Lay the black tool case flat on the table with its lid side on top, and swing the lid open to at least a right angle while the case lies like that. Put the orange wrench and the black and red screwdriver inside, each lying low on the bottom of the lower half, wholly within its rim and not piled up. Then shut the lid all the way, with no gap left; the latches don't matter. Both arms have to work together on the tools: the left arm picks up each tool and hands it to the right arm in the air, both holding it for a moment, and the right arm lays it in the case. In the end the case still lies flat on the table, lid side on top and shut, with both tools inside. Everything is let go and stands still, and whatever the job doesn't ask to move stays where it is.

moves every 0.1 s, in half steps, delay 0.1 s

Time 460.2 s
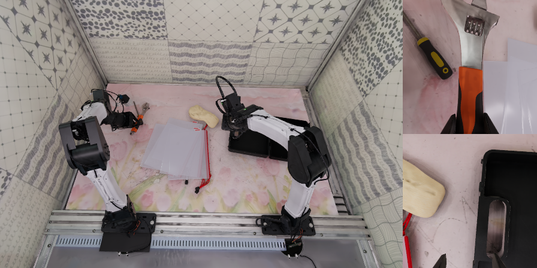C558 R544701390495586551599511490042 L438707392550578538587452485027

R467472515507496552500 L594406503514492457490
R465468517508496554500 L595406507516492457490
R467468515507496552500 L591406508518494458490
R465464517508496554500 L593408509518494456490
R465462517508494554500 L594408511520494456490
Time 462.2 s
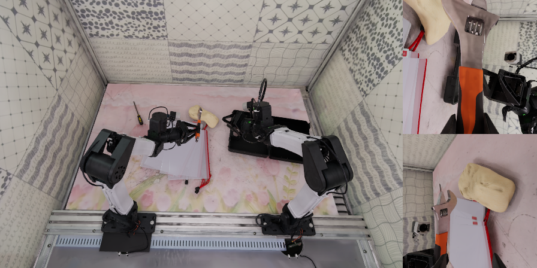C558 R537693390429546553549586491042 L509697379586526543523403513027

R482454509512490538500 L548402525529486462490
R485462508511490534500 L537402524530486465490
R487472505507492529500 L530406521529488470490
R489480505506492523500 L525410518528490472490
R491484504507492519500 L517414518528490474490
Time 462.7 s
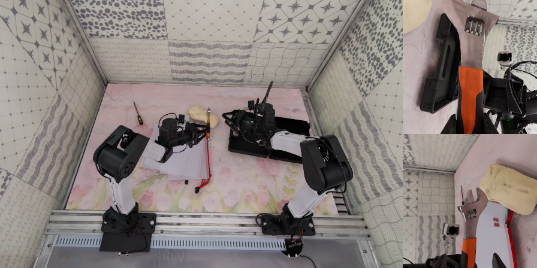C558 R535689390423533554535593493042 L518694379587516547511402514027

R491480504507490529500 L509416518528492478490
R490478502507490542500 L505418519529494482490
R490480501506490540500 L503418518529494484490
R489470499509490543500 L502420516529496484490
R487454499514488548500 L502420516529496484490
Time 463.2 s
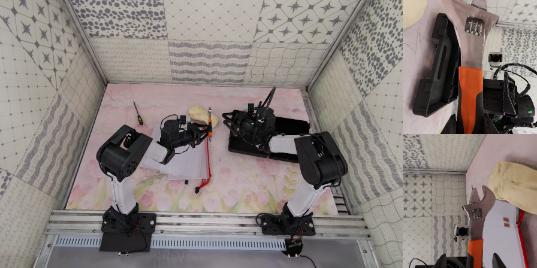C558 R534689391419521554520598492042 L519694380586515549508401515027

R490454501515488542500 L503420514529496484490
R493464498512490530500 L503424514530496486490
R497466495513490519500 L503430512526498487490
R499472494512490514500 L502440510522500490490
R499486494510490508500 L501452506516500492490
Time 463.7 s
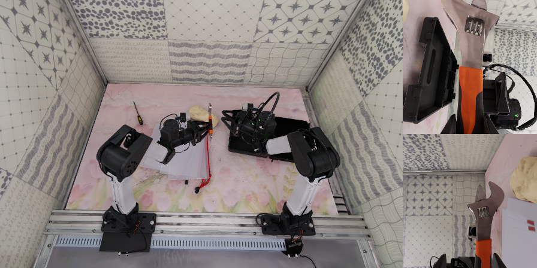C558 R533684391416506554504600495042 L520688382586507551504400507027

R500494494508492506500 L498468500511500495490
R501496496505494503500 L498482499506500499490
R499496496505496503500 L498494499
R500496498
L500508500
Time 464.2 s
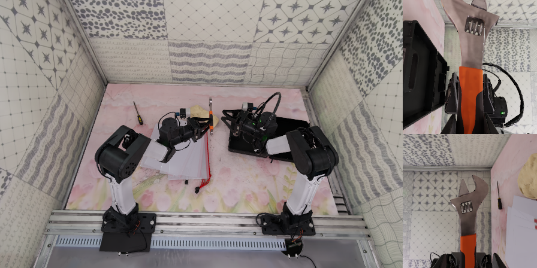C558 R532683391414502551501600498042 L520683382586501551501400501027

L500508500
L500508500
L500508500
L500508500
L500508500
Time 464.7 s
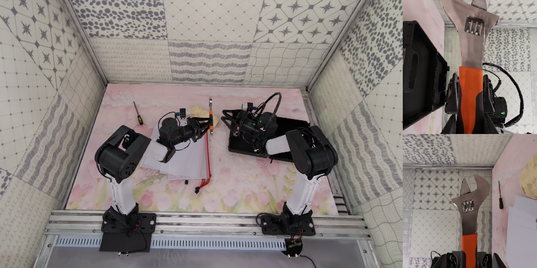C558 R532683391414501551501600499042 L520684382586502551501400501027

L500508500
L501506498
L501504498
hold
hold
hold
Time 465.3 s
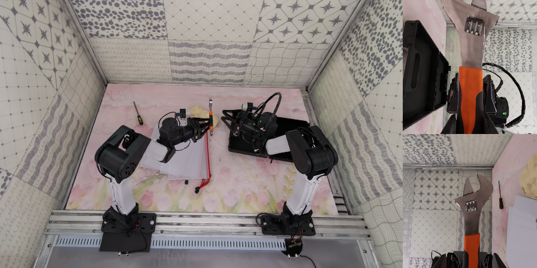C558 R532683391414501551501600499042 L520684382586503551502400502027

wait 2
R478502502
R461502502
R453502504
R460494504
R467488508
R472488511504504501500
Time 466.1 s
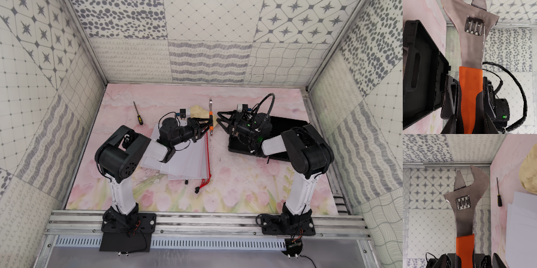C558 R527685390414503550502600497042 L520684382586503551502400502027

R469488510
R469490506
R473490507
R475488508
R473488507
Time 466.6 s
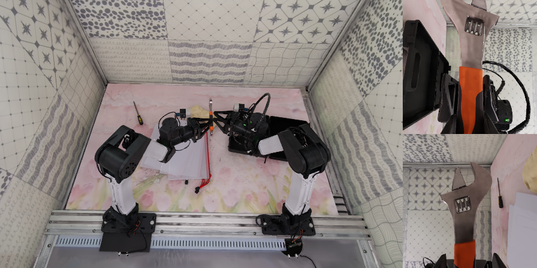C558 R523685390414503551502600497042 L520684382586503551502400502027

R475488506
R481488505
R487490505
R491488506
R491488504
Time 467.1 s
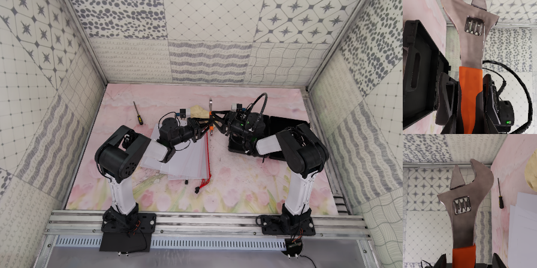C558 R521685390414503551502600497042 L520684382586503551502400502027

R491488504
R491490504
R494494501
hold
hold
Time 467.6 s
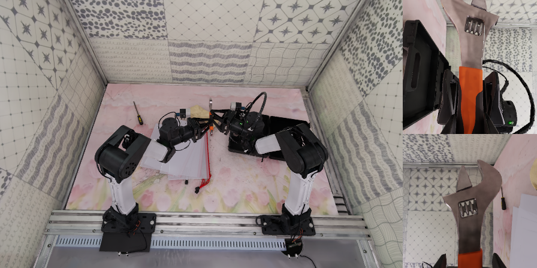C558 R520684391414502551501600498042 L520684382586503551502400502027

hold
R500500500500500500460
R500500500500500500460
R500498500500500500478
R500498500500500500478
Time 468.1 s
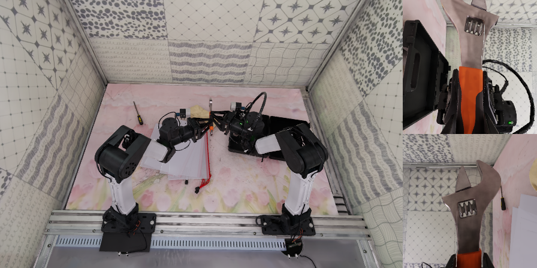C558 R520684391414502552502600498023 L520684382586503551502400502027

R500500500500500500478
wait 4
L500502500500500500516
L500502500500500500516
L500502500500500500514
R500490500 L500508500
R500490500 L500508500
R500490500 L500508500
R500490500 L500508500
R500490500 L500508500
R525492500503502497490 L470510497497498503500
R551494499502502491490 L441512495496498507500
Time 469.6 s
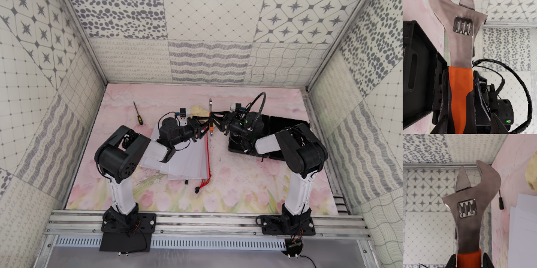C558 R520685391414504551502600497023 L519683382586501551501400500042

R573496496502502485490 L416512488494498510500
R567490495503500487490 L433510495496498509500
R562480492505500478490 L439532497489498523500
R556480484504496468490 L439556503479498538500
R560486476502494458490 L433570505474494550500
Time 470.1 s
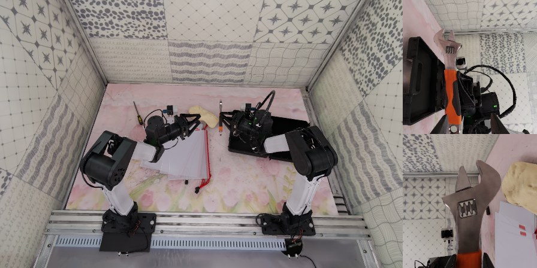C558 R532688393418516555515599493023 L505680382584505555508400497042

R569494478498494453490 L425574513471490557500
R575504485495498450490 L433580513470492559500
R572508484495496448490 L431586512466490560500
R571508480494496446490 L424590509466488562500
R576508481494498446490 L420588504466486562500
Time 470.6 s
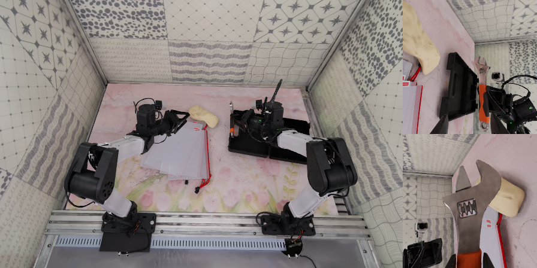C558 R546689391427542555544589491023 L491684387573533560537407505042

R580506482494500446490 L416582503466486562500
R582506481494500446490 L414576501468486562500
R584506481494500446490 L410572502468486562500
R586504480495500448490 L407576501468486562500
R590506479495500448490 L403582502466486562500
